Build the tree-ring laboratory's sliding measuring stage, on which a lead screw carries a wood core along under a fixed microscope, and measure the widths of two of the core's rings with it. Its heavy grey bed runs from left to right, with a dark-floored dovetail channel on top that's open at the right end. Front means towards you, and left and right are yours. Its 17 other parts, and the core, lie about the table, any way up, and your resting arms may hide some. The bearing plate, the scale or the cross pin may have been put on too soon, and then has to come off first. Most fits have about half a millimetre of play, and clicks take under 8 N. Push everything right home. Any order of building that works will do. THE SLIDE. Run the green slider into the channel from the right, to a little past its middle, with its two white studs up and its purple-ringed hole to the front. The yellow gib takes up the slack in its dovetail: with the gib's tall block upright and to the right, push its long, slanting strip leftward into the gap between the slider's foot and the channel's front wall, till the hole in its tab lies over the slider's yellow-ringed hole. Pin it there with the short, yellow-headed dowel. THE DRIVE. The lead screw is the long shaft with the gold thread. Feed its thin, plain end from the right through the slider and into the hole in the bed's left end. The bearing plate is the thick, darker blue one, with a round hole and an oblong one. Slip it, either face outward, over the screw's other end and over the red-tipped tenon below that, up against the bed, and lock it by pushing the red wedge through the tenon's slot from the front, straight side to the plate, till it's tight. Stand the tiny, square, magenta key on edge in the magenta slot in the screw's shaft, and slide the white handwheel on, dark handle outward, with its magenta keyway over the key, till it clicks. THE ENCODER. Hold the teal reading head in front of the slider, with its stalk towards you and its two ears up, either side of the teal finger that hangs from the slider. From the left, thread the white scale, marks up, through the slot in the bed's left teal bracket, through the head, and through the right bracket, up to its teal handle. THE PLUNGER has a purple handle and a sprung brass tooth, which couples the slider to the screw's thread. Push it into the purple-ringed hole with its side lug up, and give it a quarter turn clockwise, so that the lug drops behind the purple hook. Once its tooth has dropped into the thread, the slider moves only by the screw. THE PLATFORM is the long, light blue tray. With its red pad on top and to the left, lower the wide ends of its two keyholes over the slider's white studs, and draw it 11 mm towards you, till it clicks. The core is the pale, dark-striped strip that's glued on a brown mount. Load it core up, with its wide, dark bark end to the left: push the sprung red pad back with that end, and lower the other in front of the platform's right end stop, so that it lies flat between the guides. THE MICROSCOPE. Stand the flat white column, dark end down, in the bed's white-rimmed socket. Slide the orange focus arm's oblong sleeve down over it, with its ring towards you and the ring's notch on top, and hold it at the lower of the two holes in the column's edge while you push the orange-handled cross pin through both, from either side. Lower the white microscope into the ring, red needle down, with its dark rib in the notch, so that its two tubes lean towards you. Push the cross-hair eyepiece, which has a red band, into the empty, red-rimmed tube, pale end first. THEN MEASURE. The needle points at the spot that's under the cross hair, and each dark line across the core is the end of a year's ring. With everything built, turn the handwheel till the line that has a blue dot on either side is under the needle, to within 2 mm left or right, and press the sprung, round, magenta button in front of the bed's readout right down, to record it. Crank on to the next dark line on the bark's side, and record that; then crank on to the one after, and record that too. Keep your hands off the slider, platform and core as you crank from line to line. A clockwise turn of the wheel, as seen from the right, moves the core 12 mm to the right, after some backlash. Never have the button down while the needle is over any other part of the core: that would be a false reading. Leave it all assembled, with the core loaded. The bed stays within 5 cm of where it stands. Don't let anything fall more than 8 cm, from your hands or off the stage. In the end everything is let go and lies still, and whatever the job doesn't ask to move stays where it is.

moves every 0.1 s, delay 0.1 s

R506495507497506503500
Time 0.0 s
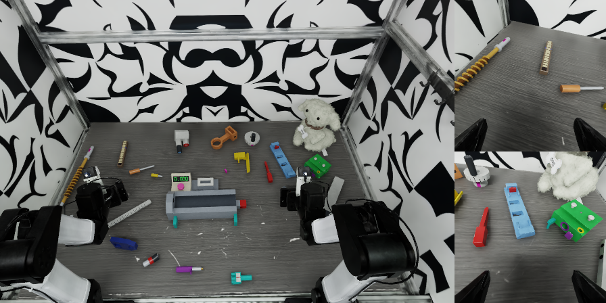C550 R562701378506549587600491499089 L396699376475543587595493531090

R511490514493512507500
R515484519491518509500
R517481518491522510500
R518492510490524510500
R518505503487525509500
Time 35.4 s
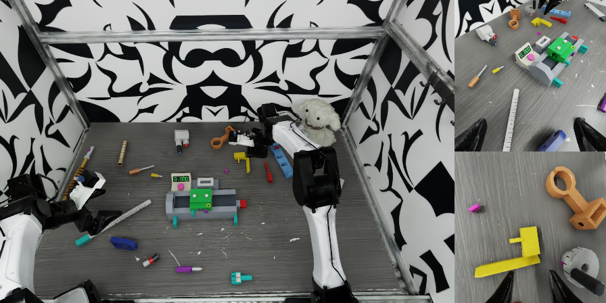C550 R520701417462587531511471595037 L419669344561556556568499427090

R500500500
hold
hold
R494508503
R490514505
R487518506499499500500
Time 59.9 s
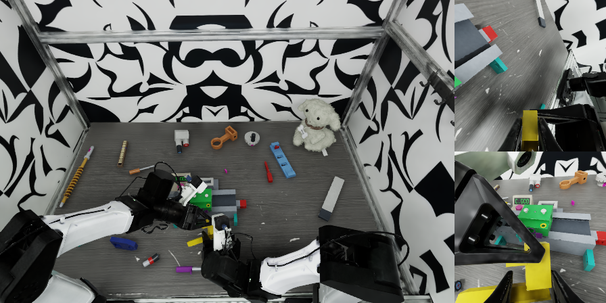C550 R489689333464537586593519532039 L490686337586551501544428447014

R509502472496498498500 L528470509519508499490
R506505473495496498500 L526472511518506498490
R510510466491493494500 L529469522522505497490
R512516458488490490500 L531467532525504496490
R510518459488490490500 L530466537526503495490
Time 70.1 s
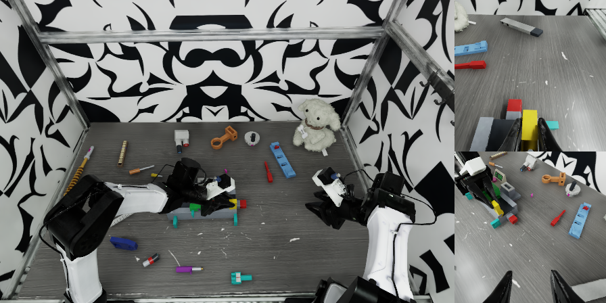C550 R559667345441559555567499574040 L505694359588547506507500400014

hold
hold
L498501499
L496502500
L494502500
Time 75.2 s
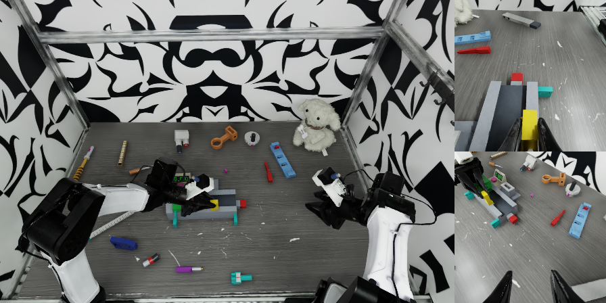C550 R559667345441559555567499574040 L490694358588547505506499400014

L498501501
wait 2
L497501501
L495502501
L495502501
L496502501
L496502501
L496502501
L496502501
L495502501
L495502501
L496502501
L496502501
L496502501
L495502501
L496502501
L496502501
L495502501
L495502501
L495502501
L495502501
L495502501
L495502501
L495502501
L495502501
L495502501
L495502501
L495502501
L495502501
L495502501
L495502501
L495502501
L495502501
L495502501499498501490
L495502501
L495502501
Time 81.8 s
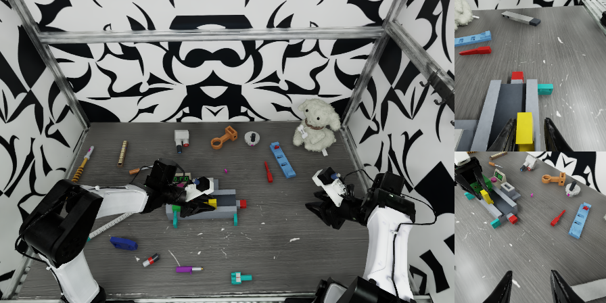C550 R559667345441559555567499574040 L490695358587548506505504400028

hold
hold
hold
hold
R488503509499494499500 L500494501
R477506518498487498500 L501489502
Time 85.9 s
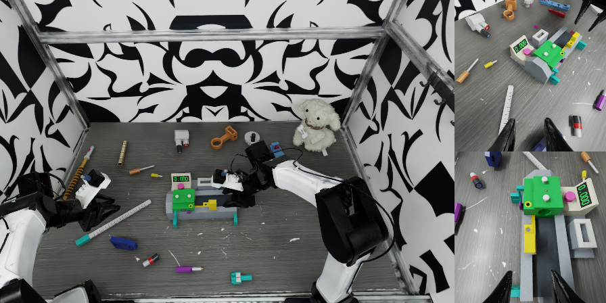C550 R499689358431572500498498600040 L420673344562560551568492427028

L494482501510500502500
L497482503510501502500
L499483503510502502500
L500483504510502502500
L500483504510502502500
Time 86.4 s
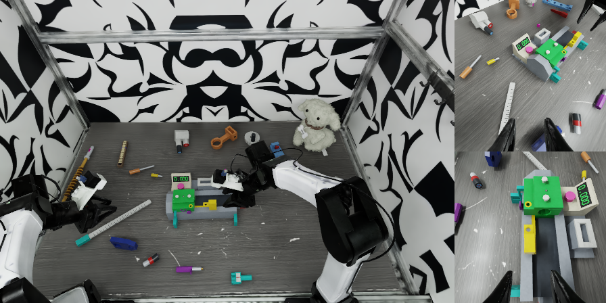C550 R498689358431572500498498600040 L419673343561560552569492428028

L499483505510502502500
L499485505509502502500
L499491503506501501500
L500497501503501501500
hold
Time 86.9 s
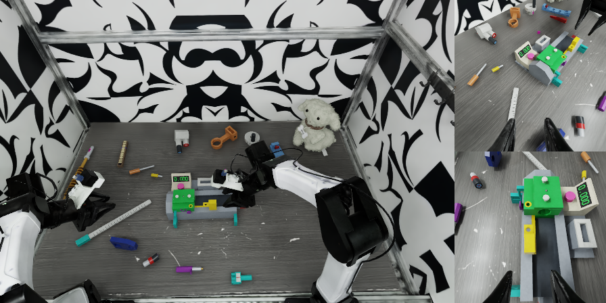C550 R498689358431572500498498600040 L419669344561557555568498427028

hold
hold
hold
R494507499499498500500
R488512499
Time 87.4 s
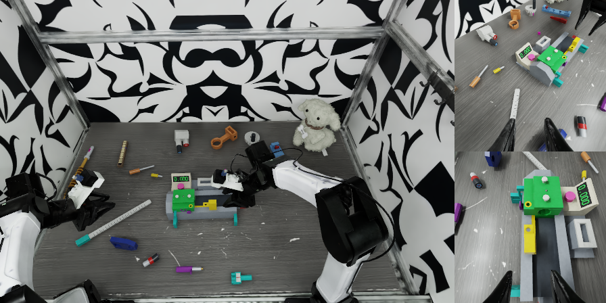C550 R498689358431572500498498600040 L419669344561557556568500426028

R488512499
R487511501500498501500
R489508503
R490508503
R490508502
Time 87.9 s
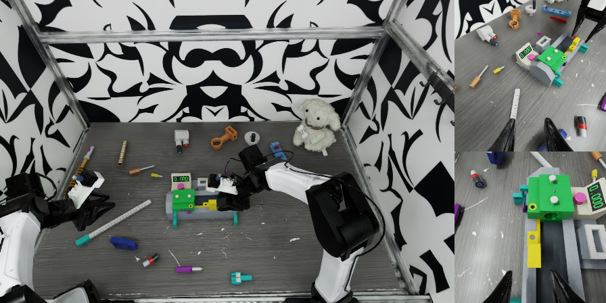C550 R494694356431572496494500600040 L419669344561557556568500426028

R492507502
R493508502
R495507502
R495507502
R494507502
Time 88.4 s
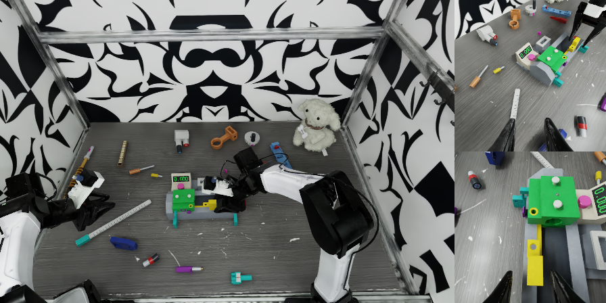C550 R491696356431572496494500600040 L419669344561557556568500426028

R495507502
R497506502
R499504502
R500502503
R500502502
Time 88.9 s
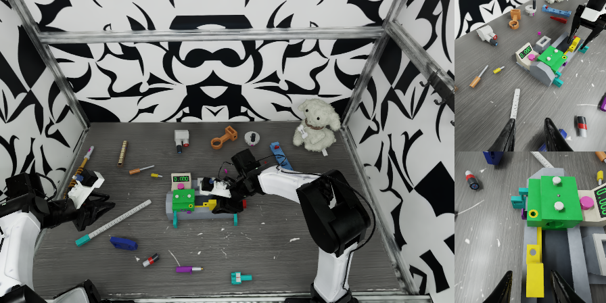C550 R490697356430572496494500600040 L419669344561557556568500426028

R500502501
hold
hold
R500501500499500500460
R500501500499500500460
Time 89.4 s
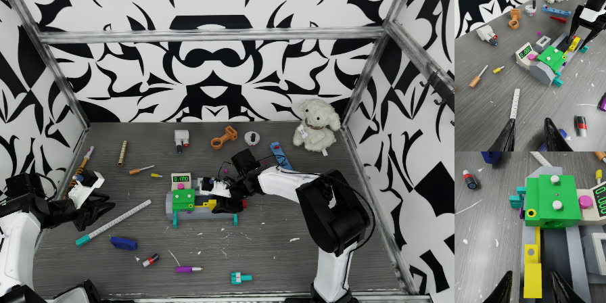C550 R490698357431572497495499600029 L419669344561557556568499426028

R500500500499500500483
R500500500499500500488
R500500500499500500488
R500500500500500500488
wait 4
R498500500
R496500499500501500490
R494499499
R493499499501502500490
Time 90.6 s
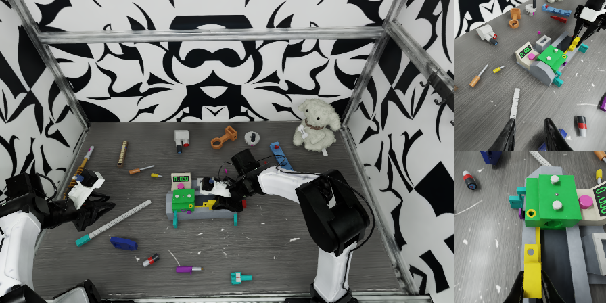C550 R489698357430572497495500600014 L419669344561557556568499427028

R492499499
R491499499
R490499499
R489499499
R487499500
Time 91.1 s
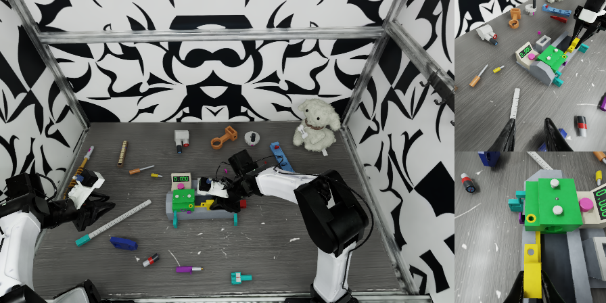C550 R487698356431572498496500600014 L419669344561557556568499427028

R485499500
R486499500
R489499500
R493499500
R495499500
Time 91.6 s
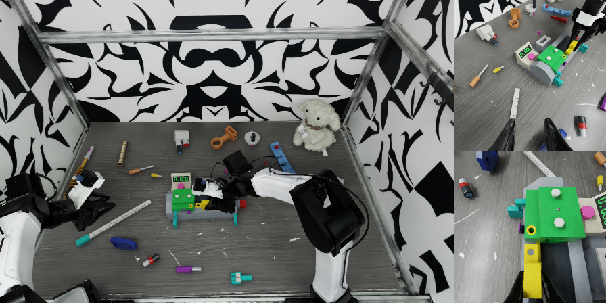C550 R484698356430572498496499600014 L419669344561557556568499427028

R496499500
R496499500
R496499500
R496499500
R497499500
R497499500
R498499500
R498499500
R498499500
R498499500
R498499500
R498499501
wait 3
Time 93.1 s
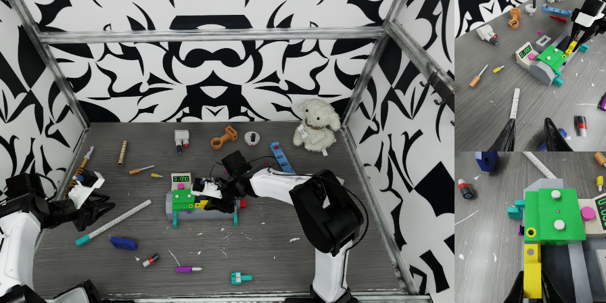C550 R483698356431572498497499600014 L419669344561557556568499427028

hold
R496499500
R493499499
R490498499
R489498499
R489498500
R490498500
R490498500
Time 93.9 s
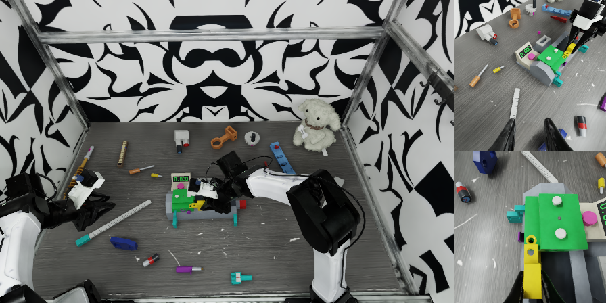C550 R480698356432573499497499600014 L419669344561557556568499427028

R491498500
R493498500
R493498500
R494498501
R497498501
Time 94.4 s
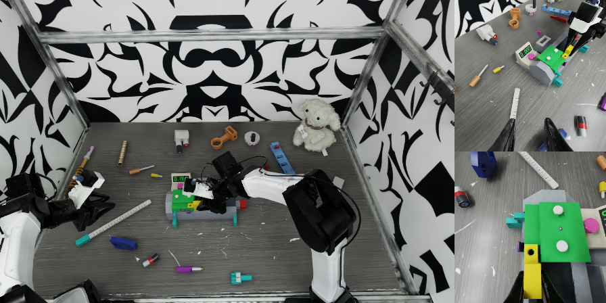C550 R477698356432573499498499600014 L419669344561557556568499427028

R497498501
R497498501
R497498501
R497498501
R497498501
R497498501
R497498501
R497498501
R497498501
R497498501
R497498501
R499500500500500500490
R501502500499501498490
R501502500
R501502500
R501501500500501499523
R501501500500501499523
R501501500500500500519
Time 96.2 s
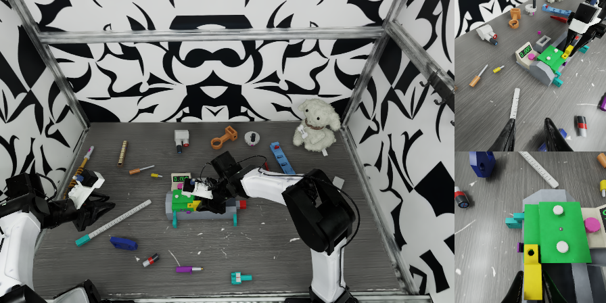C550 R477699355433574499498500600026 L419669344561557556568499427028

R505498504
R505498505
R504498503
R503498502
R502498500
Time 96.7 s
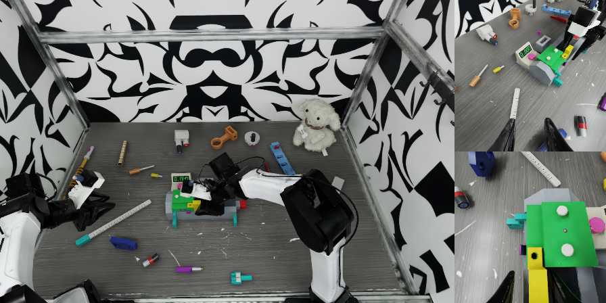C550 R476699355434575499499501600035 L419669344561557556568499427028

R501498498
R500498498
R500498498
hold
hold
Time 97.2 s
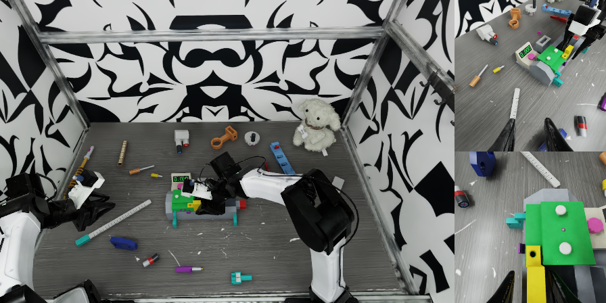C550 R477699355433574499498500600035 L419669344561557556568499427028

R506494500 L499498506494497497506
R512489502 L498497511487493494506
R518482503 L495495517482490492500
R522476501500501500500 L494490521481487492500
R523475501500502500500 L493490522481486492500
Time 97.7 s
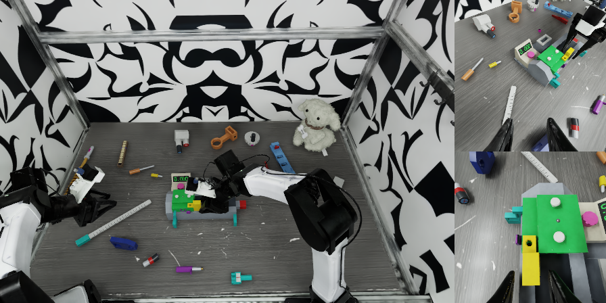C550 R479698356433574498498501600035 L419670346562559551570488430033

R524478501500502500500 L493492521479485492500
R531482503499504500500 L493495520479485493500
R538484504498506500500 L494496520479485494500
R531487502498505500500 L496496514485488496500
R531485502499505501500 L496496513486488497500
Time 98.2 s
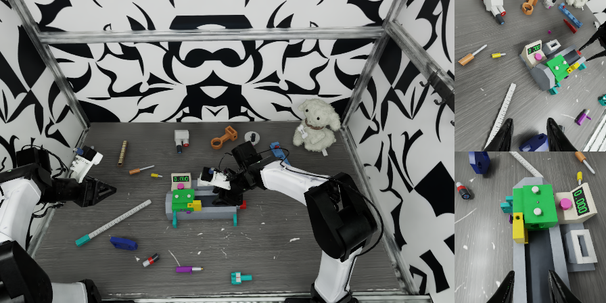C550 R492690361432573504506500600035 L417668355560566545578463450033

R532484501499505502500 L496496513487488497500
R536484500499506502500 L496496516487489497500
R540482500499508502500 L496498517486488497500
R540481498500508502500 L496499517486488498500
R538483495499507502500 L496499517486488498500
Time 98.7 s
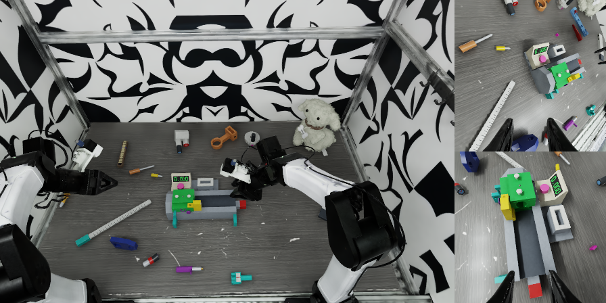C550 R505686364431572510515500599035 L416669359559570540581452466033

R539484493499507502500 L496499517487488498500
R539485492499508503500 L496499517486487498500
R538486489499508503500 L497500517487488499500
R538485487499508503500 L497501517486488499500
R537485486499508503500 L498502517486487499500
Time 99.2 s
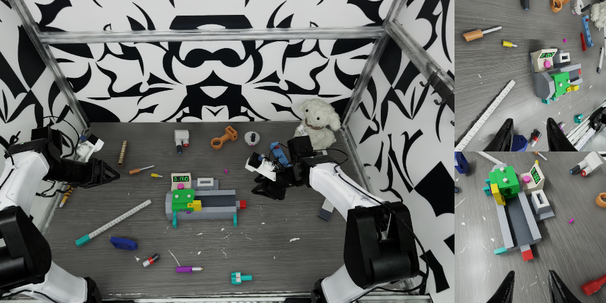C550 R524679364431569522530499595035 L416670365557575534582444488033

R536486484499508503500 L498502517486487499500
R536488481499509503500 L498503517487487500500
R535488478499509504500 L498503517487486500500
R533488477499509504500 L498504517487487500500
R532488474500510504500 L498505517486486501500
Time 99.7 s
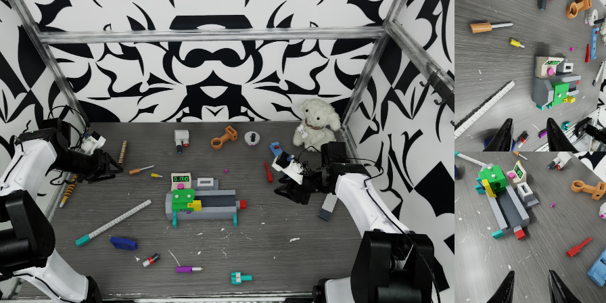C550 R541674360433566534545498589035 L416672371554579529580441510033

R531489472500511504500 L499506518486486501500
R528491471500511505500 L499506516487486501500
R526491469500512505500 L500507516486485501500
R525493467501513506500 L500508517485484502500
R519494470500511505500 L499507516487486502500
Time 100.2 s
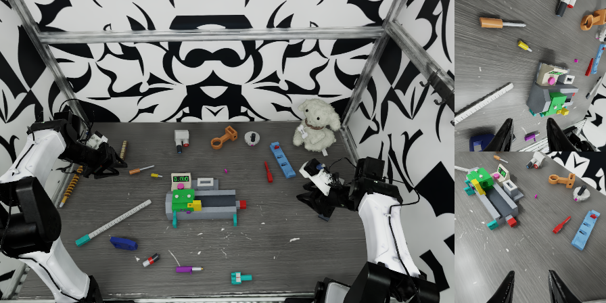C550 R554669353439562548560497580036 L417675376551582524577443530033

R507496479499505504500 L500510517486484502500
R497498488498500504500 L501513518484482503500
R493501492497498504500 L502516521483480504500
R494501494498499503500 L504518521482479504500
R495501495498499503500 L504519519481478505500
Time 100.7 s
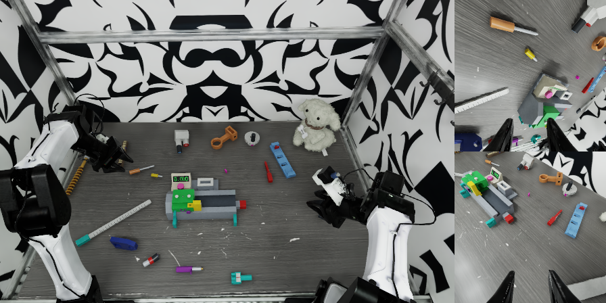C550 R560668347442559556568496574036 L419680384546587517569453555033

R496501496498499502500 L503519518481477505500
R497500497 L503521517482476506500
R497500498 L504522515482476507500
L505524514482475508500
L506524514482475508500
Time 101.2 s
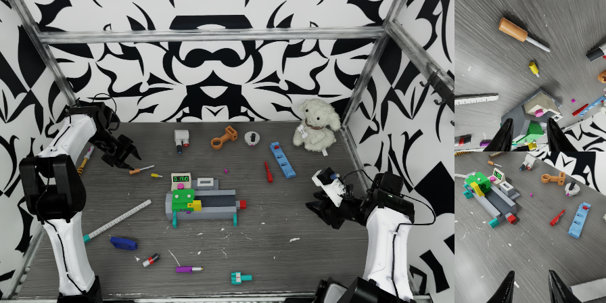C550 R560668346441559555567498574036 L423687392539591509553470579033

L505524512484476508500
L503522509485478508500
L502519506487481508500
L499512503491487507500
L499511501492489506500
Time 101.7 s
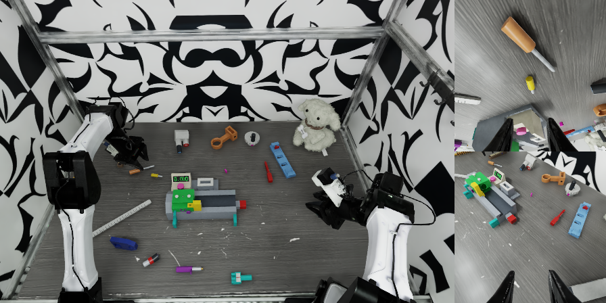C550 R560668346441559555567498574036 L427695397533594502535485593033

L499510500493490506500
L499511502494491506500
L500513501494491505500
L501512501494492505500
L500512502494492505500
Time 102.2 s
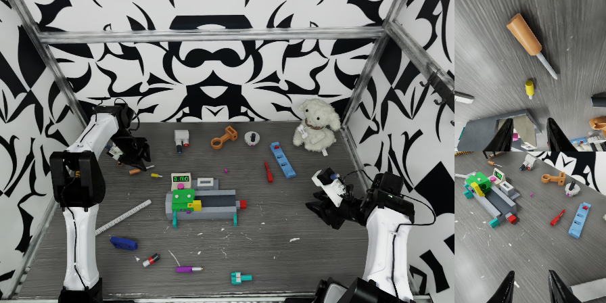C550 R559668346441559555567498574036 L428698398530596500525492597033

L500510502495493505500
L499508500495495505500
L498505498496497504500
L497504498497498504500
L496504498497499503500
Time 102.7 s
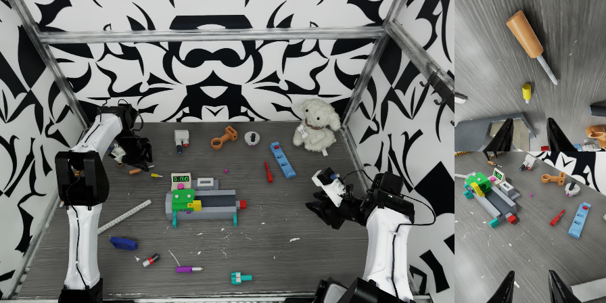C550 R559668346441559555567498574036 L429700399528596499518496598033

L496504497497499503500
L497504498498500503500
L498503498
L499502499
hold
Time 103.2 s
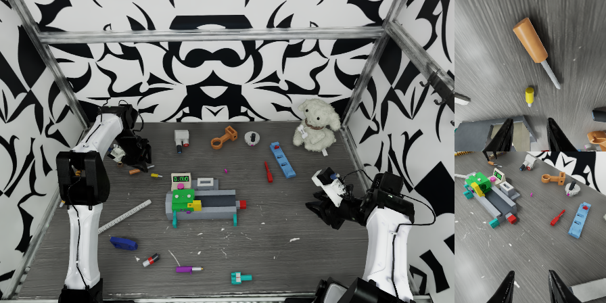C550 R559668346441559555567498574036 L428701399525597497518499598033

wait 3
L504509500
L507516500
L509521499499500500500
L508521500
L506519502
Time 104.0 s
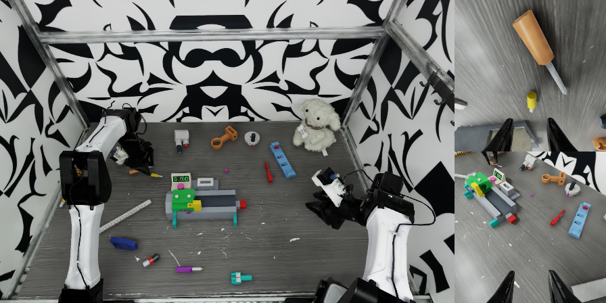C550 R559668346441559555567498574036 L430704398524597495518500598033

L503518500
L502517500
L502514500
L503513501
L503513500
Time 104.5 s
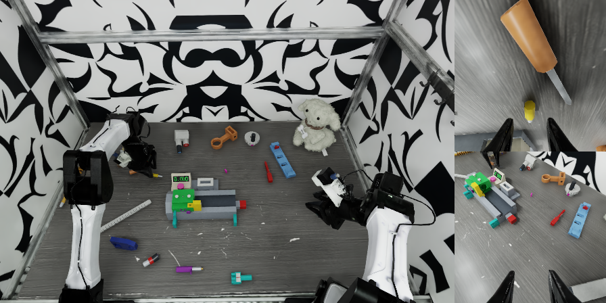C550 R559668346441559555567498574036 L431709398524597496518500598033

L503515498
L502514498
L501511498
L501507500
L500506499
